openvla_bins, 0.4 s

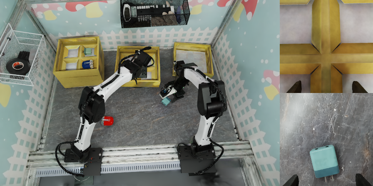R 181 22 1023, -34 60 73, -51 -77 39, 69. L -14 -126 1002, 1 -11 99, 100 3 0, 61. Camera 979, 0 -45 -89

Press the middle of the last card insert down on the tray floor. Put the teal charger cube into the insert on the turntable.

124 134 135 128 128 128 192 129 106 123 133 130 127 172
